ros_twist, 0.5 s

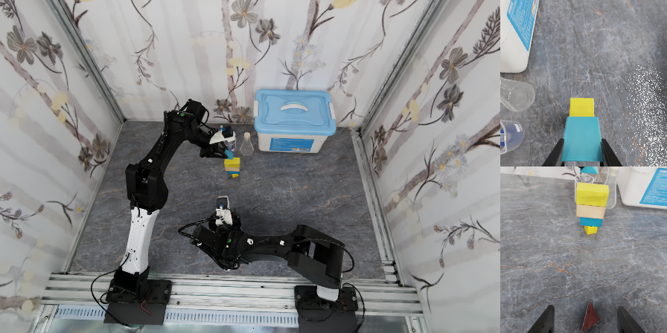R 250 34 113, 89 3 -45, 6 -100 6, 50. L 472 58 157, -2 -71 -71, -100 1 2, 29. Camera -112 -39 974, 54 0 -84, 3 -100 2

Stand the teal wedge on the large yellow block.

right_twist: {linear: {x: -0.013, y: 0.014, z: -0.032}, angular: {x: 0.11, y: 0.17, z: -0.25}}
right_gripper: {position: 0.051}
left_twist: {linear: {x: 0.001, y: 0.003, z: 0.001}, angular: {x: 0.01, y: 0.00, z: 0.01}}
left_gripper: {position: 0.018}
